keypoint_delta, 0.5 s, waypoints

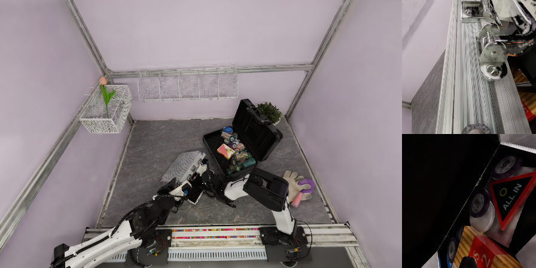R -97 831 384, -79 35 51, 52 82 24, 0. L -141 743 310, 22 36 91, 57 71 -42, 35. Camera 890, -3 78 63, 100 3 0

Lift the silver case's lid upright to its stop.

R506518495508526497511524495 L500521501442491520455485502
